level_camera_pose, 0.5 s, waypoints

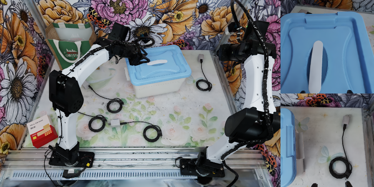R 381 522 576, -7 68 73, 100 1 8, 28. L 43 587 604, 82 53 23, 24 5 -97, 44. Camera 844, 2 83 55, 100 -2 0
R595631394493568573600501508028 L511647401582553523524505403044

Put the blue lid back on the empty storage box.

R595631394494568573600501508029 L511648401581554523524504403044
